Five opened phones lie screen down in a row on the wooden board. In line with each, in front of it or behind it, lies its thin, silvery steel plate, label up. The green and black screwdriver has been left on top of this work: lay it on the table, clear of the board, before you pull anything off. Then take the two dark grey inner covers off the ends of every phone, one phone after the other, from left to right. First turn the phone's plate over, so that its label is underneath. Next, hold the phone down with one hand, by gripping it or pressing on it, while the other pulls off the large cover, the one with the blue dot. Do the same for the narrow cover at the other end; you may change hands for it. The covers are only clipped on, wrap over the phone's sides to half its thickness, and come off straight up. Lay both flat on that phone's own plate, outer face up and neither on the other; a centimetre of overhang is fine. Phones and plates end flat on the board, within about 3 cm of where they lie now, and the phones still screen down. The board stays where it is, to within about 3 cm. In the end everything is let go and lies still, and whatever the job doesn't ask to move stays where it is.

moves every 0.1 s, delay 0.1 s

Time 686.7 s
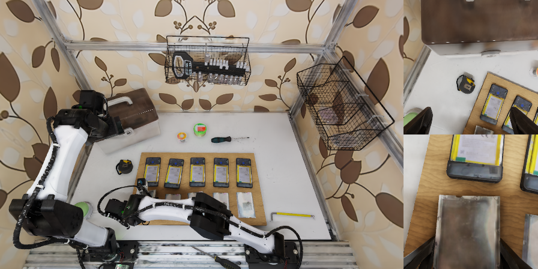C552 R443720325496586552599498510071 L409658371484586548592496539088

R500497500
R500497500
R500497500
R500497500
R500497500
R499497500
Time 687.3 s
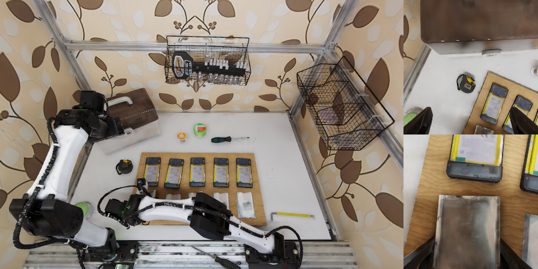C552 R443720325496586552599498510071 L409659371484587547592496539088

R499497500
R498498500
R497498500
R497498500
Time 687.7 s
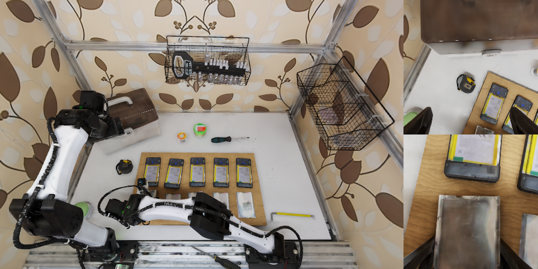C552 R443720325497586551599497510071 L409659371484587547592496539088

R497498500500500502518
R497498500500500502518
R497498500500500502511
R497499500
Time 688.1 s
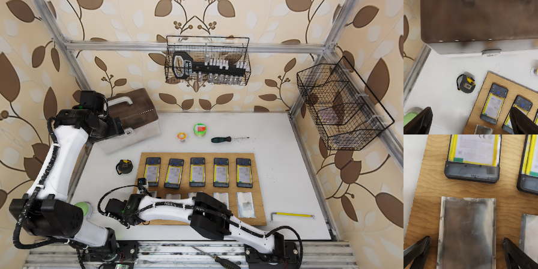C552 R443719325497586551599497510088 L409659371484587547592496539088

R498492500
R498484499
R499474500 L500501500499500500500
R501465500500499500500 L500502500
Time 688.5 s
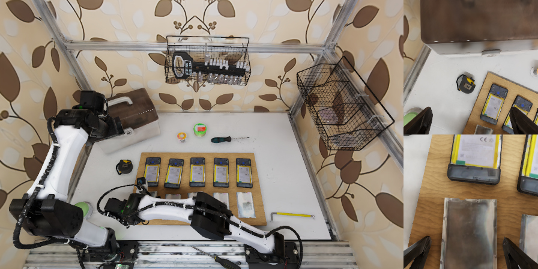C552 R442717325496585552600499510088 L409659371484587547592496539088

R502469507503494495477 L506511500494505501500
R502475514507488491477 L511519499491508502500
R502484528511479483466 L522532500485515503500
R502489539515473477478 L532542499481520503500
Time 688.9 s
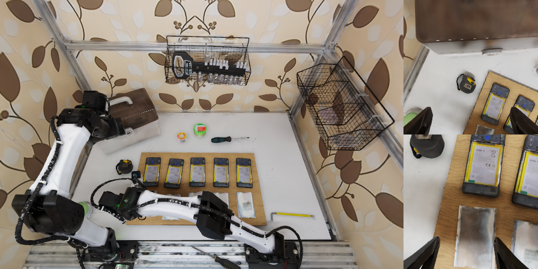C552 R440706327492584554599499516061 L410662372484588544593498537088

R500491550518468472467 L541553502478523501500
R499498556519466469478 L545559505477524500500
R498507557519465466472 L546562507477521498500
R496514556518465464483 L546562509479519496500
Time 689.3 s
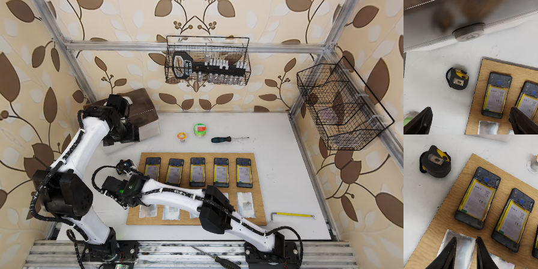C552 R441698341491576564588476541019 L422679375489596527598506517088

R493524553514466465493 L545559509481514494500
R491531550511468467500 L544555508483510492500
R493541544507474472500 L539550505485506492500
R496548539504478476500 L534545501486503493500
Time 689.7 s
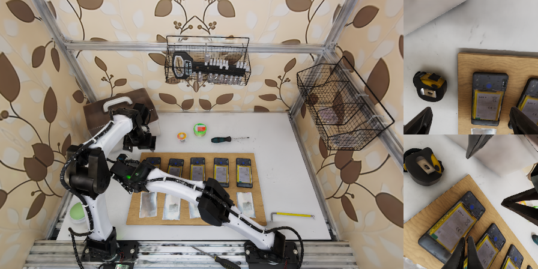C552 R441699358491570571561447559003 L434701379494600507600505503088

R498544526502486482500 L523530498490501495500
R500537516501491487500 L514516496493500497500
R497529506500494492500 L508503496496500498500
R495523502500496496500 L506497497498500498500
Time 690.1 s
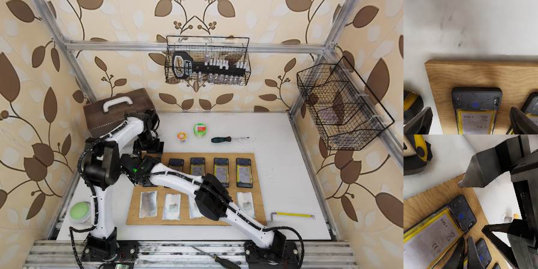C552 R443706367494569572544437564003 L439713379497600497600503501088

R495523499499498497500 L505497497498500498500
R495524498499499497500 L505498496497500498500
R496525497498499497500 L505498496497500498500
R496525497498499497500 L505498495497500498500
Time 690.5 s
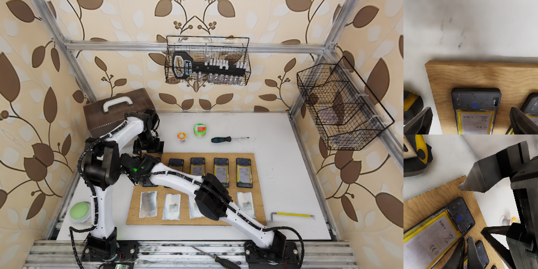C552 R442705368493568573542436564003 L440712380498600498600502501088

R498525497498499497500 L504499495497500499500
R498518498 L502500493497501500500
R498507499 L501501495
R498501499 L500501497
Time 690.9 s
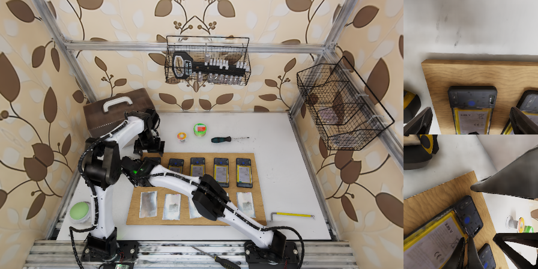C552 R442711368495569572540435565003 L441712379499600497600501501088

hold
hold
hold
hold
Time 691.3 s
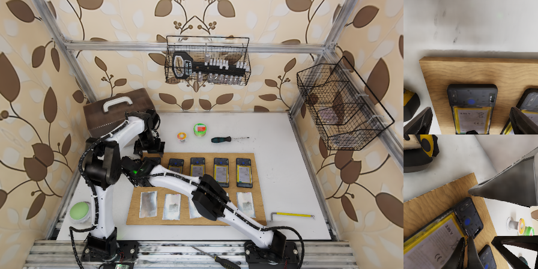C552 R442711368494569572541436565003 L441712379499600495600501501088

hold
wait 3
R499500500 L501503500501500499500
R498501501501500501500 L502506499502499499500
R498505500 L502513496
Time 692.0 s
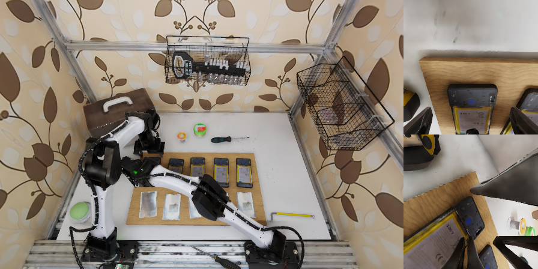C552 R442712368494569572540436565003 L441712379499600496600501501088

R498510500 L502519492
R499512499 L502516494
R499511500 L502511498
R499508500 L502506502504499499500
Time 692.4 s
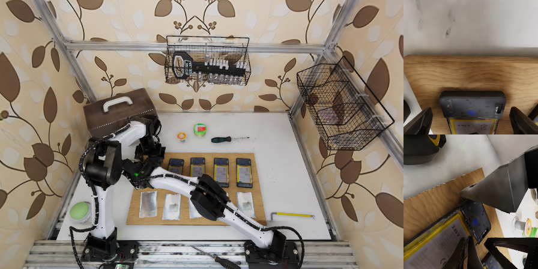C552 R442717367495570572540436566003 L441719376498600493600502500089

R499503500501500501500 L502505502503499499500
R502507498498499500500 L501504501
R504511496496499498500 L500505499
R507522492492498496500 L500504497
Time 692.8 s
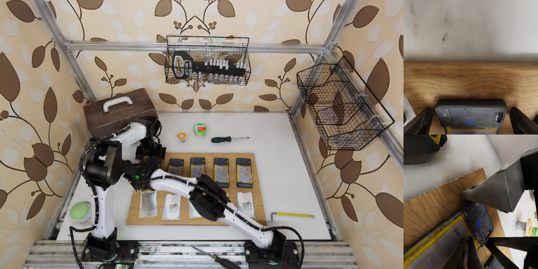C552 R442718368495567574541434563003 L441720377499600495600501500089

R511532488489497493500 L500504496
R515543483486497490500 L500504496
R519554478483496488500 L500504496
R518553478483496488500 L499504496
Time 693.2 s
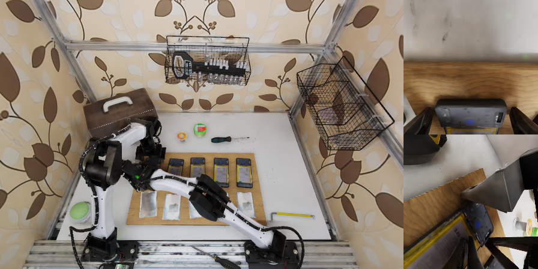C552 R442718368495567574541434563003 L441720377499600496600501500089

R518552479483496489500 L499504496
R518552479483496488500 L499504496
R518552479483496488500 L499504496
R518552479483496488500 L499504496
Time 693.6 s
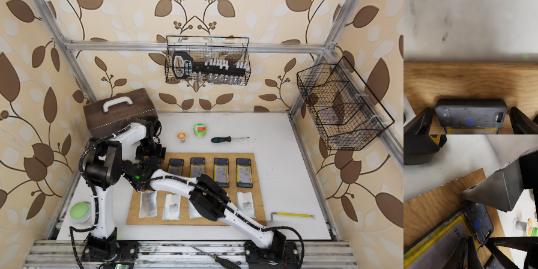C552 R442718368494567574541434563003 L441720377499600496600501500089

R518552479483496488500 L499504496
R518552479483496488500 L500504496
R517552479483496488500 L499504496
R518552479483496488500 L500498498
R517552479483496488500 L500492501
R518552479483496488500 L500494501
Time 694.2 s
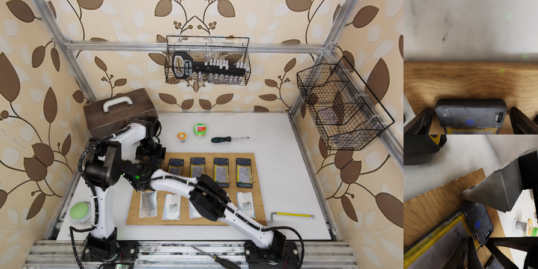C552 R442718368494567574541434563003 L441720377499600496600501500089

R517552479483496488500 L501495501
R518552479483496488500 L500497501
R518552479483496488500 L500497501
R517552479483496488500 L500497500
R518552479483496488500 L500497500
R517552479483496488500 L500497500
R518552479483496488500 L500497501
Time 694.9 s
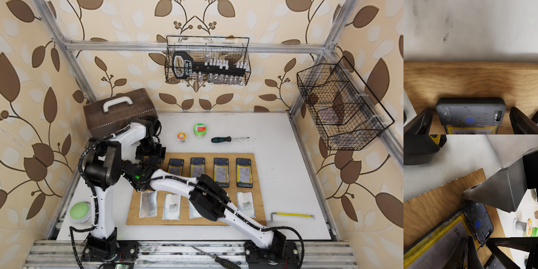C552 R442718368494567574541434563003 L441720377499600496600501501089

R518552479483496488500 L500497501
R517552479483496488500
R518552479483496488500
R517552479483496488500
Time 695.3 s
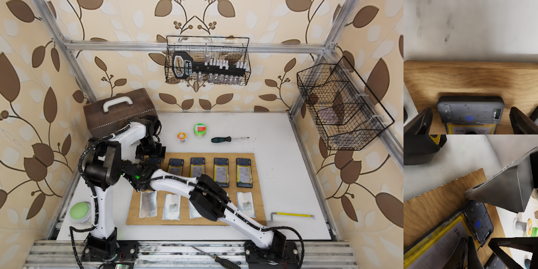C552 R442718368494567574541434563003 L441719377499600496600501501089

R518552479483496488500
R517552479483496488500
R518552479483496488500 L500500500499500500460
R518552479483496488500 L501500500499500500460
R518552479483496488500 L501501500499500500460
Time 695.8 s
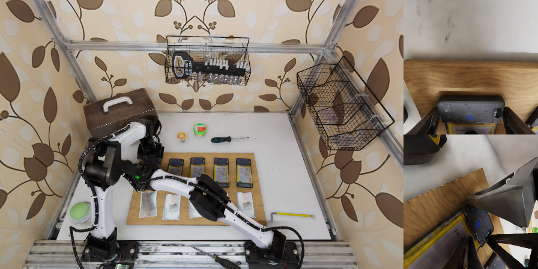C552 R442718368494567574541434563003 L441719377499600496600501501072

R518552479483496488500 L501501500500500500460
R518552479483496488500 L500501500500500500460
R518552479483496488500 L500500500497500500490
R518552479483496488500 L500499500494500500490
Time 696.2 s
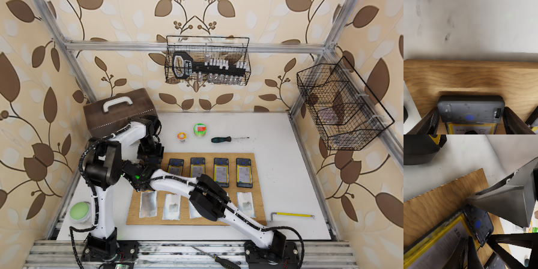C552 R442718368494567574541434563003 L441719377499600495600501501072

R517552479483496488500 L501499500491500500490
R517552479483496488500 L502498500490500499490
R518552479483496488500 L502498499490500498490
R518552479483496488500 L502498499491500497490
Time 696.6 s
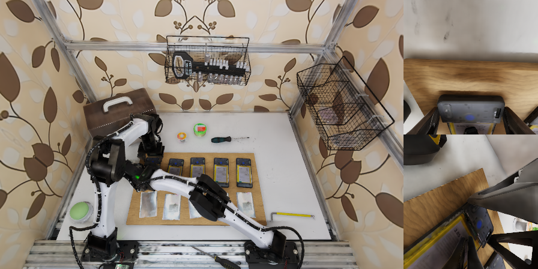C552 R442718368494567574541434563003 L441718377497599486600504501072

R518552479483496488500 L502497499494501497490
R518552479483496488500 L502496499497501498490
R517552479483496488500 L502493499498501498490
R517552479483496488500 L502491499
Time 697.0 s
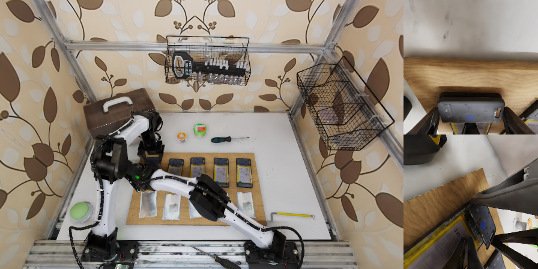C552 R442718368494567574541434563003 L442717377498598481600502502072

R517552479483496488500 L500491498
R518552479483496488500 L499493496
R518552479483496488500 L498498494497502500490
R517552479483496488500 L497500494497502500490
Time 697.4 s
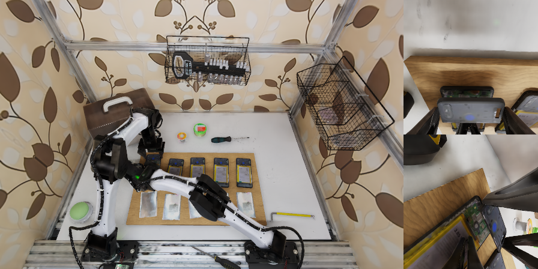C552 R442718368494567574541434563003 L442714378500598482600501503072

R517552479483496488500 L497502495
R518552479483496488500 L497502495
R518552479483496488500 L497502495
R518552479483496488500 L497502496
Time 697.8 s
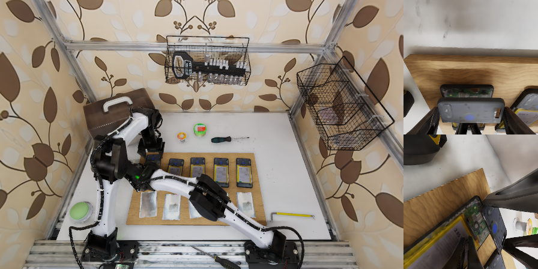C552 R442718368494567574541434563003 L442713378500598482600500502072

R518552479483496488500 L497502496
R517552479483496488500 L498502496
R518552479483496488500 L498502497
R517552479483496488500 L498502497
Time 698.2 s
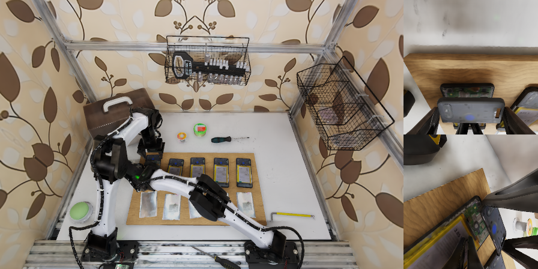C552 R442718368494567574541434563003 L442713378500598481600500501072

R518552479483496488500 L498502498
R518552479483496488500
R518552479483496488500
R518552479483496488500
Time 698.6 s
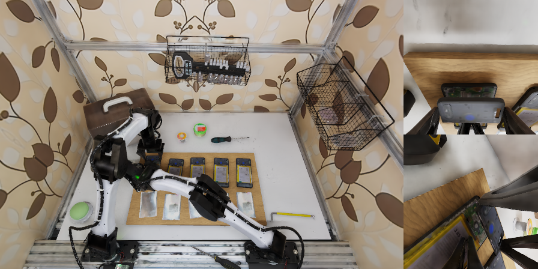C552 R442718368494567574541434563003 L442714377500598480600501501072

R518552479483496488500
R513537485487497491500 L501494500
R508521490491498495500 L500488499
R504510495494499497500 L500486500
R501498500498500500500 L501485502
R504492498 L502487505
R508487496497500499500 L502491505
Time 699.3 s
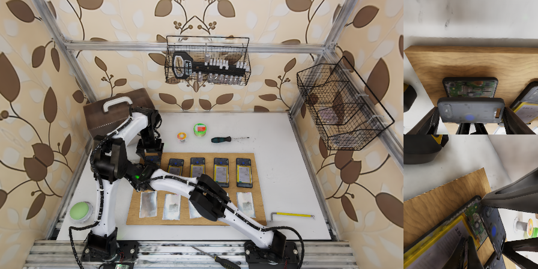C552 R442718367494568573541434564003 L441712376499597478600501501072

R511481494495498499500 L503491504503499498490
R514474491493497499500 L505491504503498496490
R518460478480488503500 L508487503504492489490
R520445467469480508500 L510483501504486483490
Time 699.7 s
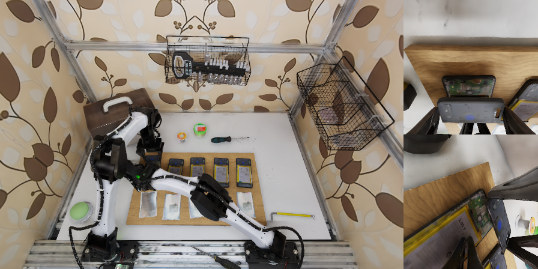C552 R444717364494572569537437569003 L442712376501597477600499501072

R530419463460482521500 L506479489502479480490
R538399464456487531500 L504473482501474480490
R541397469457494537500 L499476462500474489490
R538405470457497538500 L495482448499476498490
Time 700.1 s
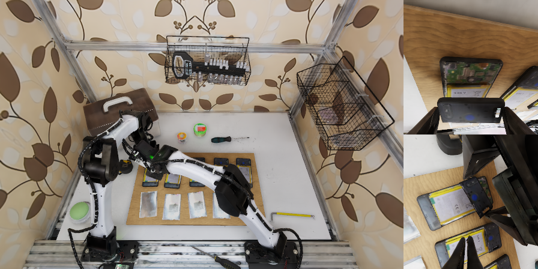C552 R454695357471588538535472590003 L441711368519594474597486521072

R528432476462500533500 L498488434504484508490
R520454481465501527500 L500491431510491514490
R511474488476501517500 L509497433521503516490
R506482493487501511500 L514503438528512516490
